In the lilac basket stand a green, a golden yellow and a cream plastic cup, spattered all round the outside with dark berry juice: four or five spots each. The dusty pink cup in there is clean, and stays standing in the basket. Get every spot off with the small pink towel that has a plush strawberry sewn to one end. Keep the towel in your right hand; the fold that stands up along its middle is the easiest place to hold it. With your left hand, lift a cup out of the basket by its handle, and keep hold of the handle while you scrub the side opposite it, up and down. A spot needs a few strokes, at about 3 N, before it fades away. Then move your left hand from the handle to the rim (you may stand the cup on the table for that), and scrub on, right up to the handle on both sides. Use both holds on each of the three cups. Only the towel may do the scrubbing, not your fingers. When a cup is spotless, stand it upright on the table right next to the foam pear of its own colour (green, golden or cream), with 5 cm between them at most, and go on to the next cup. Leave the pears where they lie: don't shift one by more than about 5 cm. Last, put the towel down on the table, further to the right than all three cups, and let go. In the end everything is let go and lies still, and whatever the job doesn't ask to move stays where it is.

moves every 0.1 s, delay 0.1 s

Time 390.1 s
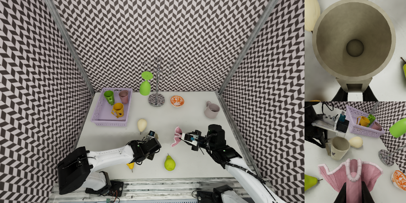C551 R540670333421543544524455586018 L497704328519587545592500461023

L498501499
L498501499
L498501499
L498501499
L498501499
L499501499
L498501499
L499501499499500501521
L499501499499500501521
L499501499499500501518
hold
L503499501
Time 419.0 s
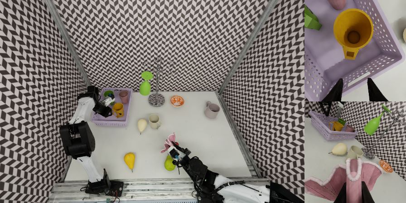C551 R527676325446515583568449553018 L426687383522593528583497444042

L506516511507512498500
L509509507505508497500
L505502505504504498500
L504500504503502498500
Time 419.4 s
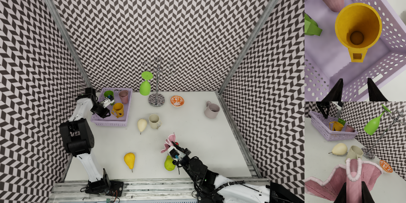C551 R527676325446515583568449553018 L425691385526592530576500435042

L503501503502501498500
L503501502502501498500
L503501501
L502501500
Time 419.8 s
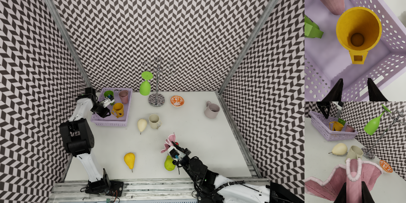C551 R527676325446515583568449553018 L425691386527591531575501434042

hold
hold
hold
hold
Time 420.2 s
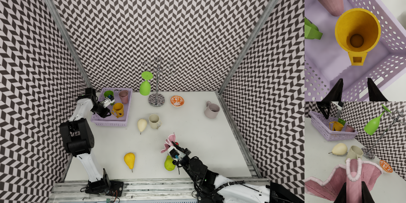C551 R527676325446515583568449553018 L425691386528591532575500434042

hold
L505513504
L511527509500501500500
L514534511
L513535514
L506522511
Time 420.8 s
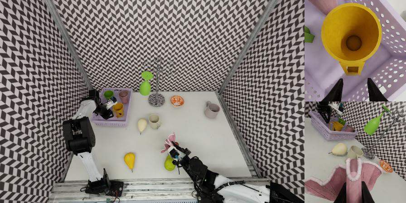C551 R527676325446515583568449553018 L429699387529591530573499431042

L501509509
L498501507
L498500505
L498501503
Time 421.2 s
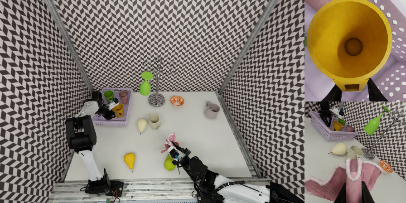C551 R527675325446515583568449553018 L430702389529590531573500431042

L498501502
L498501502
L498501501
L498501501
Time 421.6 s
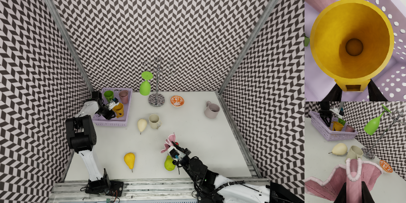C551 R527675325446515583568449553018 L430702390529590531574500432042

hold
hold
hold
hold
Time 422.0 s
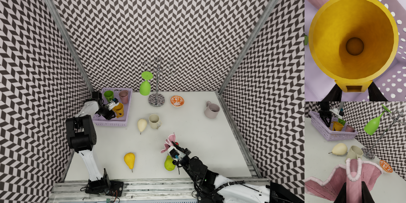C551 R527675325446515583568449553018 L430703390528591531574500433042

L500498501
L500498501
L500498501501501500460
L500498501501501500460
L500498501501501500479
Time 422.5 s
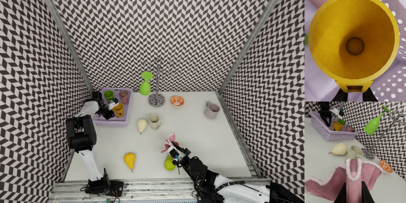C551 R527675325446515583568449553018 L430703390528591531574500433023

L500498501501501500478
L500498501501501500478
L500498501
L501498501
L501499501
hold
L501482501
L500465501
L501441500
L502426495
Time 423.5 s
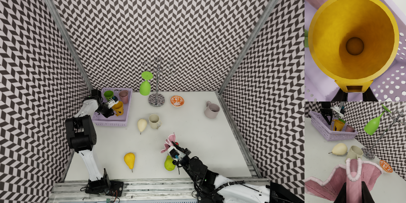C551 R527675325446515583568449553018 L429697392528590532574502432023

L512425481500508500490
L522431468501516501490
L538455452502527503490
L549469447506535503490
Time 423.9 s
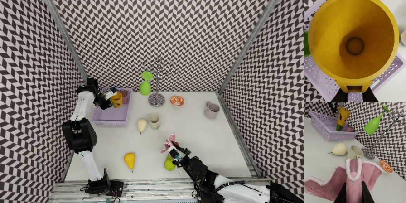C551 R527675325446515583568449553018 L432676392528589535568507427023

L555481446510541504490
L557488449512543504490
R502498507499492498490 L557490455514543504490
R504496514497483495490 L558490461516544504490
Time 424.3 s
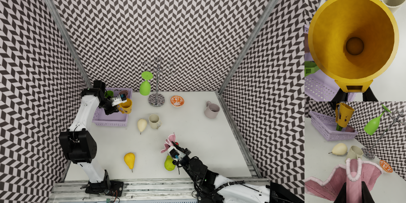C551 R527676325446515583567449553018 L449670377536589529533517407023

R506493522495471491490 L560488463517544503490
R499494520493458487490 L561487463517543503490
R491500515490448484490 L564486461516543503490
R486508507487442483490 L565486460516542503490
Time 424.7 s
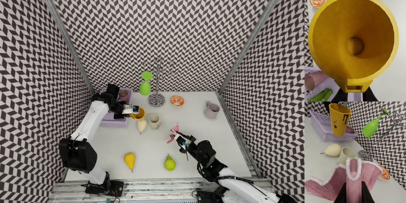C551 R534669340436520574556446563018 L470668366543587523487531406023

R486513499486441484490 L561488461515540503490
R490514493485443487490 L556489463514536503490
R493514485486452490490 L543490471512528503490
R496515479486460493490 L533489478511522502490
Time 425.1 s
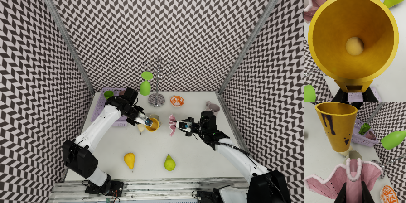C551 R533666352415538537511446583018 L492665353548587514447541426023

R497517471488473497490 L517490490509512501490
R498516470489483500490 L505494497505506501490
R499514472490490502490 L499497500503501501490
R499510480492493502490 L498497501
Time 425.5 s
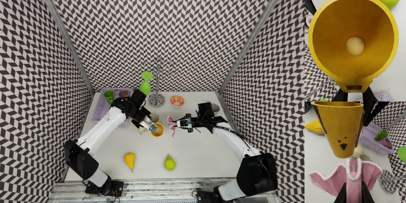C551 R532667349412545514488449585018 L499663349549586513436545438023

R499509485493495502490 L498498500
R499508488493496502490 L498498500
R499507491494498502490 L499498499
R500506494495499502490 L499498499
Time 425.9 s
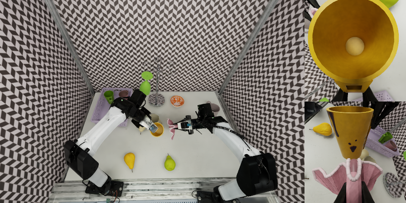C551 R532668346411544509485452586018 L499663349548587514436545438023

R500505496496499501490 L499498499
R500505498 L499498499
R500504499 L499498499
L499498499
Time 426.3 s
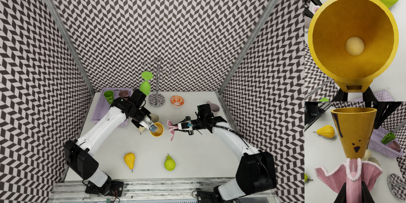C551 R532669345410544506484456588018 L499663350548587514436545438023

L499498499
L499498499
hold
hold
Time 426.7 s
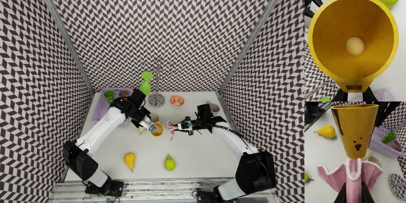C551 R532670345410544506484456588018 L499662349548586514436546439023

hold
hold
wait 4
R491488498501496499490 L503498502502508505490
R483477496502492498490 L507496505504516511490
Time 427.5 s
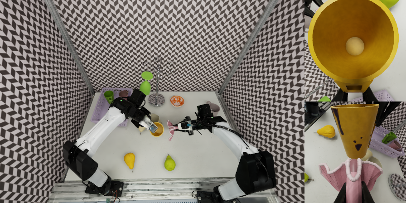C551 R532670345410544505484456588018 L499662349548586514436546439023

R478480497502493498490 L507496505504515510490
R475493496500495498490 L504505502501511509490
R477508492497496499490 L508506499500507502490
R478512493496497499490 L519498503502506495490
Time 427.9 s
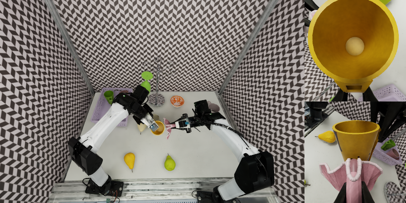C551 R526663344410543501478453585018 L501659351545588514428545448023

R485517499497498499490 L523496506502505493490
R488520502497498499490 L525494507503505491490
R489524504498498499490 L526493506502505490490
R490527505498498499490 L527491505502506489490
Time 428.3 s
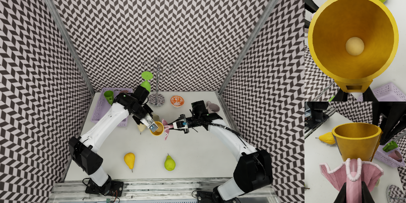C551 R524665344410543499477453585018 L500660351543589514426544448023

R491530506498498499490 L529489504502506488490
R493533507497499498490 L531488504502507487490
R494535508497499497490 L532486504502507486490
R495535508498499497490 L534485504502507485490
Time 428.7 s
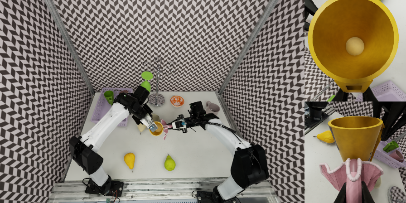C551 R523669346409541498477453585018 L499661352541590515425542449023

R501514501499501496490 L520492500500505491490
R506493493499503495490 L507500497498503498490
R504480486500503495490 L509499498498503497490
R502470481500502496490 L510498498499503496490
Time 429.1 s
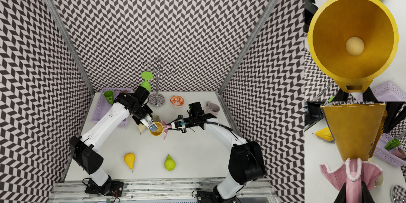C551 R523672347409542498477455586018 L499661351541590514425542449023

R495478485501500498490 L517494501500504493490
R490491490500498499490 L524490504502504490490
R489505498 L524489504502504490490
R490511500 L526488505503504489490
